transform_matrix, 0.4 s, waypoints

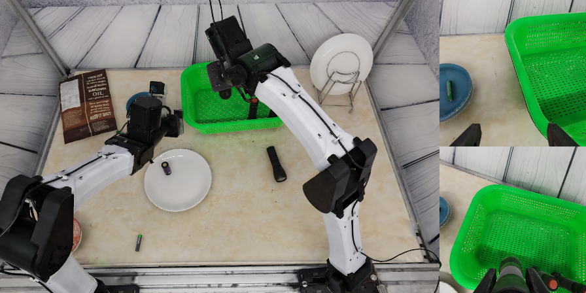R 501 -54 254, 68 12 -72, 23 -97 6, 27. L 475 106 134, 81 -26 -52, -24 -96 10, 57. Camera -24 -5 800, 49 -3 -87, -8 -100 -1
right matrix: 0.693 0.230 0.683 0.501 0.206 -0.971 0.118 -0.054 0.691 0.058 -0.720 0.254; gripper: 0.027
left matrix: 0.528 -0.245 0.813 0.475 -0.049 -0.965 -0.259 0.106 0.848 0.097 -0.521 0.134; gripper: 0.057

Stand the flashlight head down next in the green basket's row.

right matrix: 0.760 0.012 0.650 0.503 0.010 -1.000 0.007 -0.071 0.650 0.001 -0.760 0.229; gripper: 0.000
left matrix: 0.691 0.270 0.670 0.437 0.205 -0.963 0.177 0.171 0.693 0.016 -0.721 0.062; gripper: 0.058
